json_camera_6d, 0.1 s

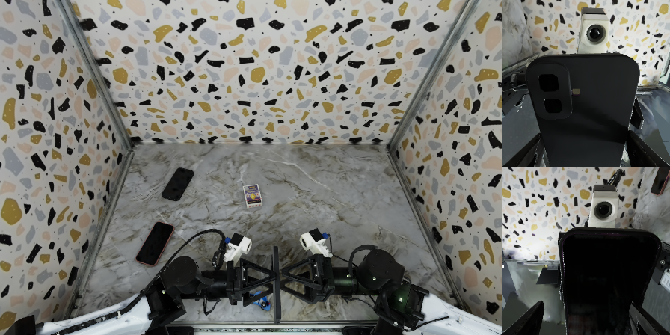R 76 241 603, -100 -3 1, -1 63 77, 81. L 39 253 614, 100 -4 -3, -5 -65 -76, 74. Camera 889, 1 -65 -76
{"right": {"position": [0.076, 0.241, 0.603], "rotation": [0.024, -0.774, 0.633, -0.012, 0.633, 0.774], "gripper": 0.081}, "left": {"position": [0.039, 0.253, 0.614], "rotation": [-0.009, -0.758, 0.653, -0.052, -0.651, -0.757], "gripper": 0.074}}

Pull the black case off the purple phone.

{"right": {"position": [0.077, 0.248, 0.610], "rotation": [0.013, -0.763, 0.646, 0.021, 0.646, 0.763], "gripper": 0.082}, "left": {"position": [0.038, 0.254, 0.616], "rotation": [-0.003, -0.752, 0.659, -0.047, -0.658, -0.751], "gripper": 0.060}}
